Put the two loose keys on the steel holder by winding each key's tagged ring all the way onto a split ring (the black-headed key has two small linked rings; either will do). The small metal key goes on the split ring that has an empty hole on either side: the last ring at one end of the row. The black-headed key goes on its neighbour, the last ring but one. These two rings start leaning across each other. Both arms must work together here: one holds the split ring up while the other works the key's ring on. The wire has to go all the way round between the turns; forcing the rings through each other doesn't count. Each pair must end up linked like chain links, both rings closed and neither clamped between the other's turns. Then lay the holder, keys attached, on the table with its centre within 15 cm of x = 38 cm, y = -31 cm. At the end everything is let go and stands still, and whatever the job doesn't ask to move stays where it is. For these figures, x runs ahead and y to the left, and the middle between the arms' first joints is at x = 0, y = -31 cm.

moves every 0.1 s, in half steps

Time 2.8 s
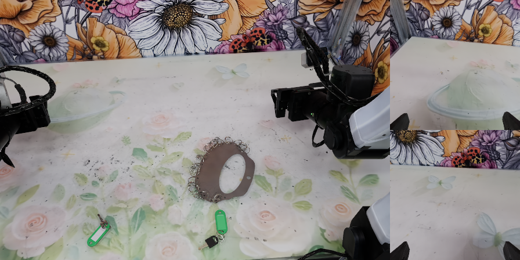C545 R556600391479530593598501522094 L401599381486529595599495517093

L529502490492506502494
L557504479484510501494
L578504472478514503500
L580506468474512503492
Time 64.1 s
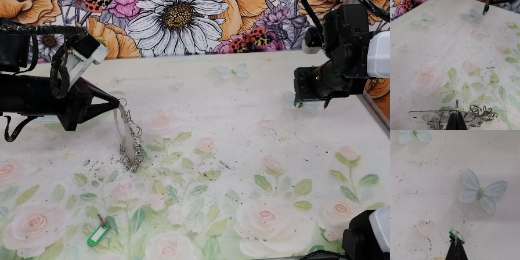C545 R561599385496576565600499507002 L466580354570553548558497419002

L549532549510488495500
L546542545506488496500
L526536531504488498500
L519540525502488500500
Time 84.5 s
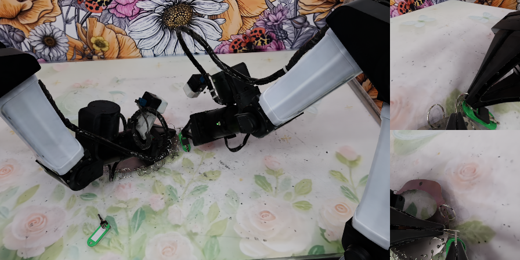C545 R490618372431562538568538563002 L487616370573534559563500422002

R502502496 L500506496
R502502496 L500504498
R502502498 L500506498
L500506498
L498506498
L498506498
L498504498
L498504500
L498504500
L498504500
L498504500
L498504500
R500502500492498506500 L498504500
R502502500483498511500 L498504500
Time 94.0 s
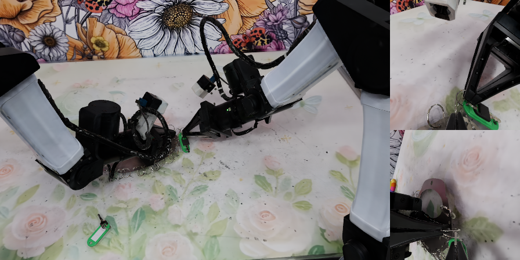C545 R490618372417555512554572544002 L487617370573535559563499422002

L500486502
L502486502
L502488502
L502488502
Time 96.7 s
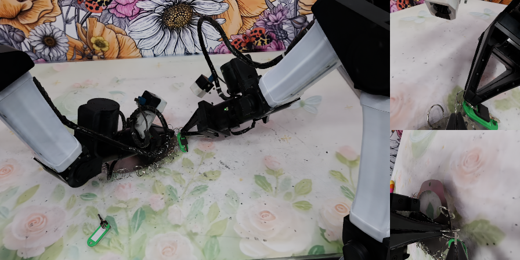C545 R490618372418556513556571543002 L486617370573537558563499422002

R498498494 L506490500504502496500
R498498492 L506492500
R498500492 L506494498
R498500492 L506494498
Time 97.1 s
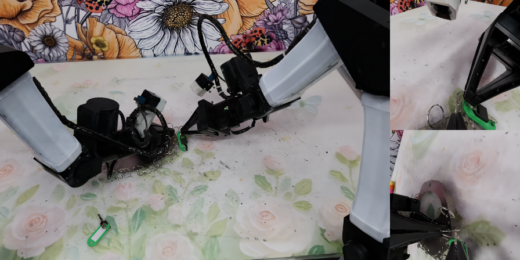C545 R490617373418556514556570544002 L486616371573535559563499422002

R498502492 L506496498
R498504492 L504498498
R498504492 L504498498
R498504492 L504498498
R498504492 L504498498
R498504492 L504498498
R498504492 L504498498
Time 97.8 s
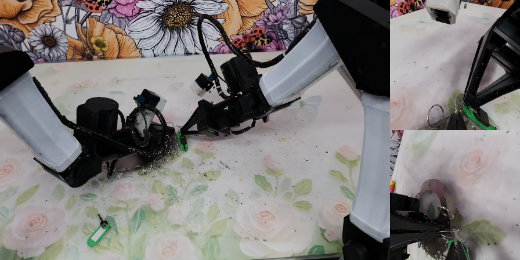C545 R489617372418556513556571544002 L487615371573534559563500422002

R498502494 L502502498
R500502494 L502504498
R500504496 L502504498
R500504496 L500506498
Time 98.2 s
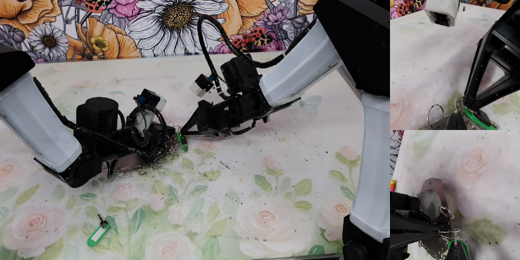C545 R489617372418556513555571544002 L487615370574533558562500422002

L500506498
L500506500
L500504500
L498504500
L498504500
L498504500
L498504500
R500502502498498500500 L498506502
R500504502496496500500 L498508504498498504500
R500504504494494500500 L498508504
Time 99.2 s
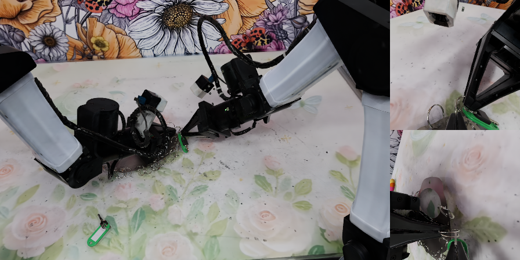C545 R490618371418556512555571543002 L487616370574534558562499421002

R498504508494494502500 L498508508496498506500
R497504510494494502500 L497508510496498506500
R499502512494494502500 L497506512498498506500
R499500514494494502500 L497504514498498506500
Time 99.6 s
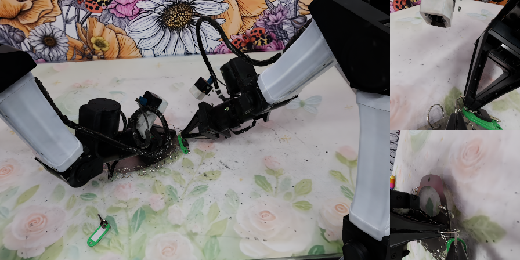C545 R490620371418557507554573542002 L487617370574536557562498421002

R499500516496494502500 L497504514498498506500
R499500516496494502500 L497504514498498506500
R499500516496494502500 L497504514500498506500
R499498518498496502500 L497504516500498506500
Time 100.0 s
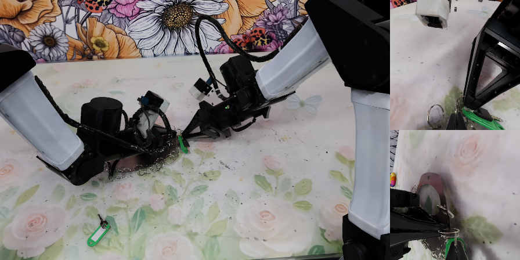C545 R490620371418557502553575541002 L488618370573538556562498421002

R497498518498496504500 L497504516500498506500
R497500520498496504500 L495504516500498506500
R497500520498494504500 L495506516498498508500
R497500520498494502500 L495506516498498508500
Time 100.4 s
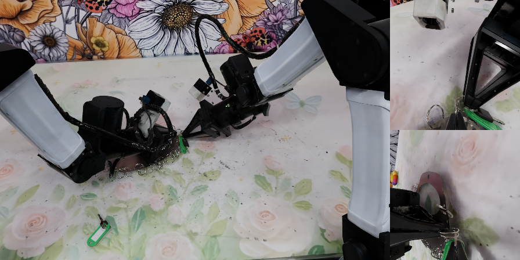C545 R490621372417556498551576539002 L488618371573540556562498421002

R499500520498496502500 L495506516498498508500
R497500516 L495506514498498506500
R497498516 L493504512
R497498514 L493504510
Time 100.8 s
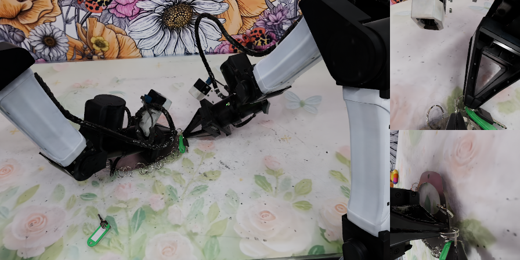C545 R490621373418556496551577539002 L488619372572541556562498421002

R495498514 L493504510
R495498514 L493504510
R495498514 L493504510
R495496512 L494504508
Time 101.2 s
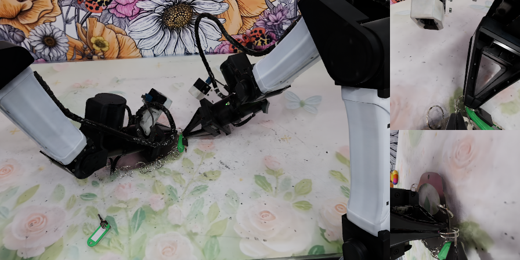C545 R490621373417556496551577539002 L488619372572541556562499421002

R498496508 L496502504
R498496506 L496502502
R498496504 L496502500
R498496504 L496502500
R500496504
R500496504 L498502500
R500496504
R500496502
R500496502
R500496502
R500496502
R500496502
R500498504 L498504500
R500500504504498500500 L498506500
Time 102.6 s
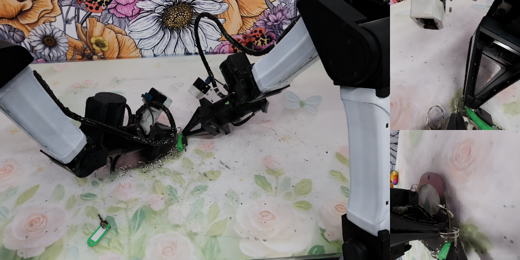C545 R490621374417556496550577539002 L488619373571542556562499422002

R500502504 L498506500
R500502504504498498500 L498508502
R500504504 L498510500
R502506506504500496500 L498510500
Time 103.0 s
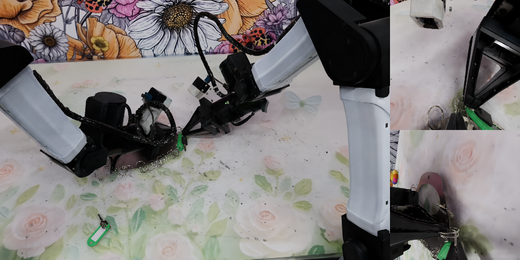C545 R490621374417556496550576541002 L487619373571542557562500422002

R502506504504500496500 L500512500
R502508504504500494500 L500514500
R502510506504500494500 L500514502
R502510506504500494500 L500516502
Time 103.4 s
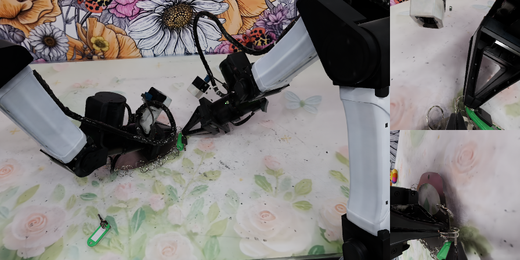C545 R490621375417556496549576543002 L487619374571542557563500422002

R502512504504502494500 L500516500
R504512502502502494500 L500516498
R504512502502502494500 L500516498
R504512502502502494500 L500516498
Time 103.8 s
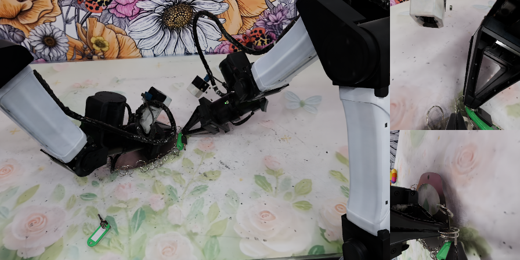C545 R490621375417556497550575544002 L487619374571542557563500422002

R504512502500502494500 L500516498
R502510500 L500514496
R502510500 L500512496
R502510498 L500512494
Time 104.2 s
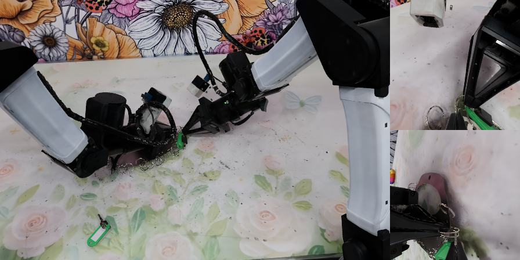C545 R490622376418557498550574544002 L487619374571541557563500422002

R502508498 L500512494
R502508498 L500512494
R502508496 L500512494
R502508496 L500512494
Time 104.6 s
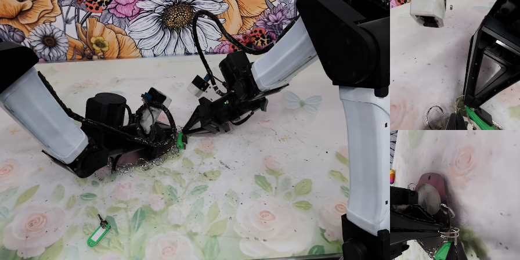C545 R490622376418557498550574544002 L487619374571540558563500422002

R502508496 L500512494
R502508496 L498512494
R502508496 L498510494
R502508496 L498512494
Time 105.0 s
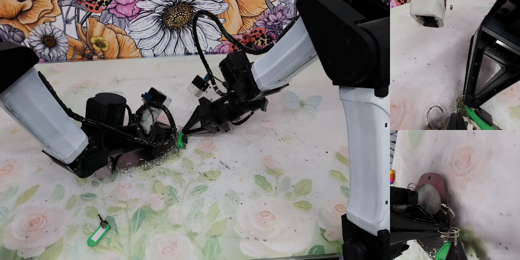C545 R490622376418557498551574544002 L487619374571540558563500422002

R502508496 L498510494
R502508496 L498510494
R502508496 L498510494
R502508496 L498510494
R502508496 L498510494
R500508498496500500500 L498510494
R500506498492502502500 L498508496
R500506498490502505500 L500506496
R500506498488502507500 L500506496
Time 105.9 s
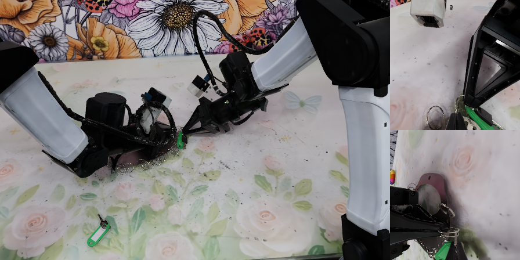C545 R490622376417556497550575543002 L487619374571540557563500422002

R500504498485502509500 L500502498
R500504498485502511500
R500502500485502511500 L500500498
R500502500485502511500
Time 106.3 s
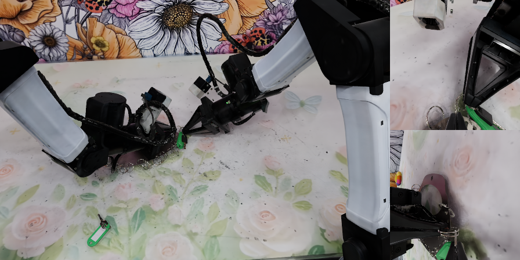C545 R490622376415553495547579539002 L487619375571541557563500422002

R500502498487502509500
R500500498492502506500
R500500498494502504500
R500500498494502504500
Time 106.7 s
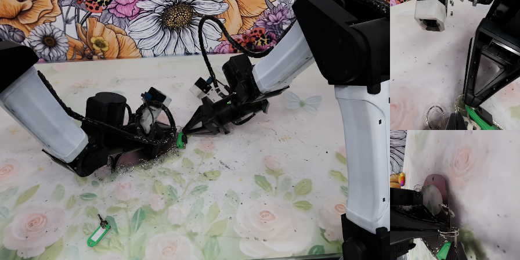C545 R490622376414551494545581537002 L487619375571541557563499422002

hold
hold
hold
hold
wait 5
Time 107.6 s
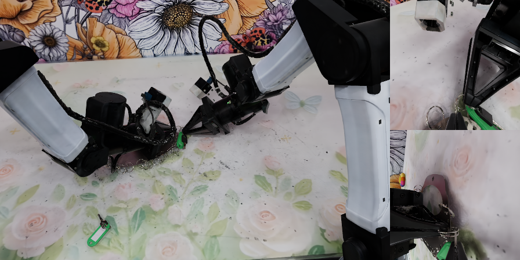C545 R490622376414551494546581536002 L487619375571541557563499422002

L500498496500500502510
L500498496500500502510
L500498498500500502507
R498500492
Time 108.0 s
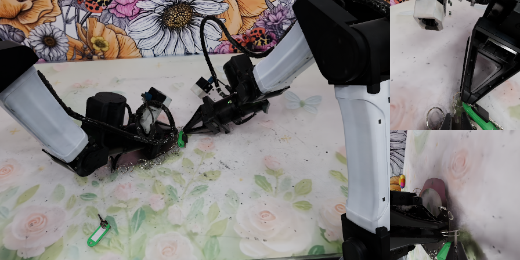C545 R490622377414551495546581536002 L488619374572541556562499422010

R498500492
R498500492
R498500492
R498500492
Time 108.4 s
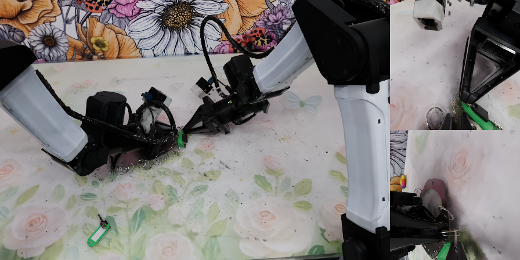C545 R490622377413550495545582535002 L487619374571542556562499422010

R498500492
R500500492
R500500494
R500500494
R500500494
R500502496
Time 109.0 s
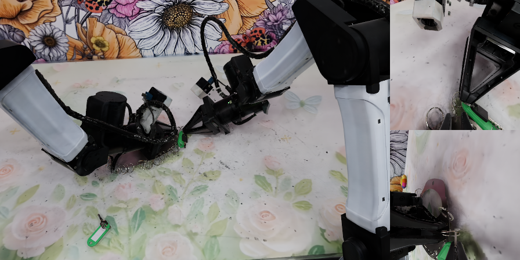C545 R490622377413550495545582535002 L488619374571542556562499422010

R502502496
R502502496
R502502496
R500502496
R500502496
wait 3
R502500498502500498500 L498500500494498508500
R500500498 L498500500487496515500
R500498498506500498500 L498498502481494523500
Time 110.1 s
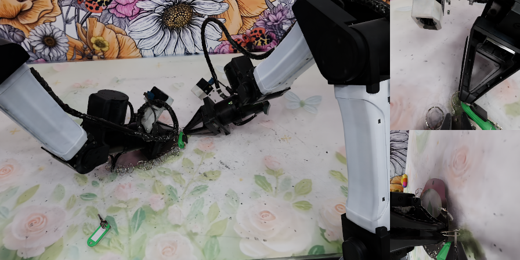C545 R490622376413549494544583535002 L488619373569546555562499422010

R500496500508502498500 L496500506477492525500
R498494502510502497500 L494500506477490527500
R496492504512502497500 L490500507476488529500
R496490506512502497500 L488500507476488529500
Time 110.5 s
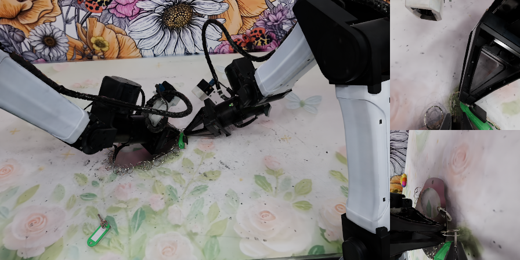C545 R491622376413549495544582536002 L489619373561561550565498424010

R496490506512502497500 L488498505476488529500
R496490506512502497500 L486496505476488529500
R494490504512502497500 L486496505476488529500
R494488506514504497500 L486494505476488529500
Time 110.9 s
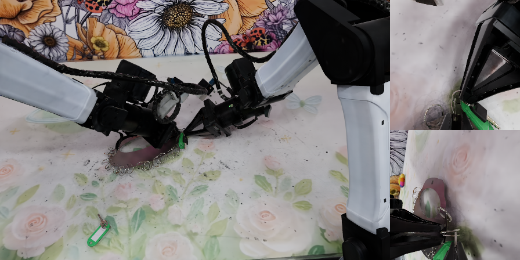C545 R491622375414550497546580539002 L489620373550575543567498426010

R494488506514502497500 L486492505476486529500
R494488508512502499500 L487490509479486527500
R495488510512502501500 L489490515481484527500
R495488510510502501500 L491490520489486517500
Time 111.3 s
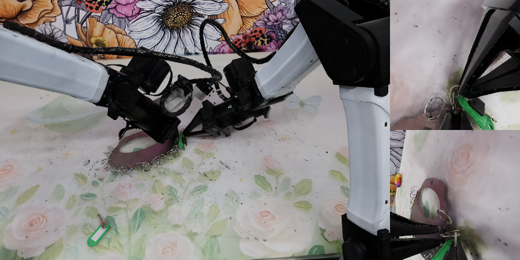C545 R490622375414552499547578541002 L488620371536587533569499428010

R495488510510502501500 L493490520496490508500
R495488510508502502500 L493488522502490502500
R497488510506502502500 L499486526504492498500
R497488510506502502500 L500486528506492498500
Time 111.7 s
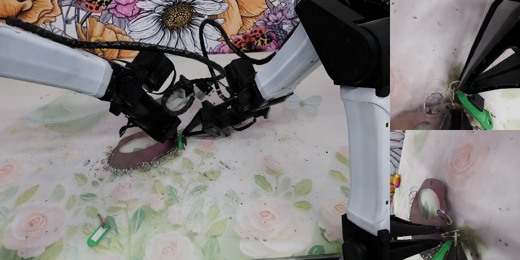C545 R490622375415552501548577542002 L487620370533590530570499429011

R497490510 L500486530508492496500
R498490508 L502486530508494496500
R498490504 L500488528508494496500
R500490502 L501488526508496496500
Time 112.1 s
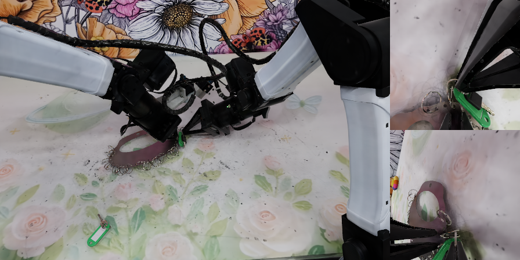C545 R490622376415553503549576543002 L487620371532590531571499430011

R498492498 L501488522508496496500
R498492498 L503488518506498496500
R498492496 L503488518506498496500
R500494496 L503488516506498496500
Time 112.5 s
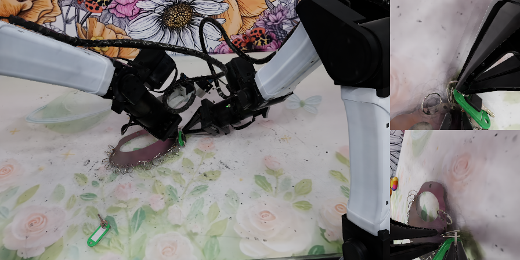C545 R490622377415553504549576543002 L488619372532589532571499430011

R498494496 L501490512506498496500
R498496494 L498494508
R498496494 L496496504
R498496494 L494498502
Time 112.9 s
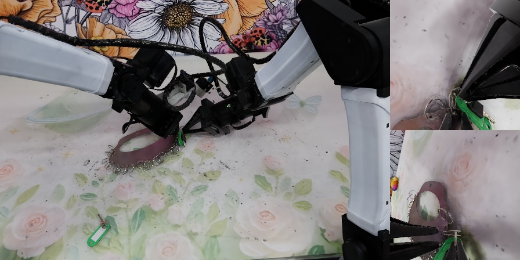C545 R490622377415553504549576543002 L488619373534588534572499430011

R498496494 L496500498
R498496496 L496500498
R500498496 L496500496
L498500496
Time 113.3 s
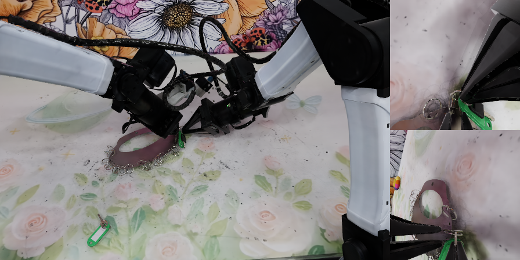C545 R490621376415552503548576544002 L488619374534588534572499430011

L498500496
L498500496
L498500496
L498500496
L498500496
hold
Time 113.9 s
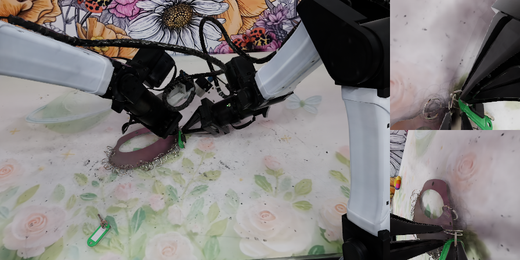C545 R490621376414552503547576544002 L488619373534588534572499430011

hold
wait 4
L500496502496500502500
L498496504492500502500
L498496506488500501500
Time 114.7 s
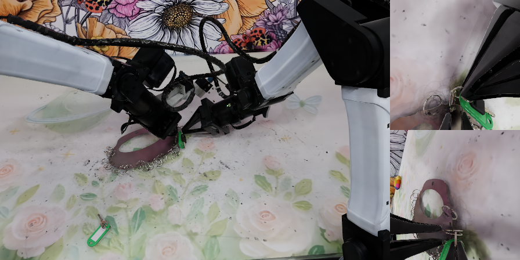C545 R490621376414552502547577543002 L487619373533589533572499431011

L499496512486500499500
L501504510484502499500
L504514506482502501500
L504524500480502503500
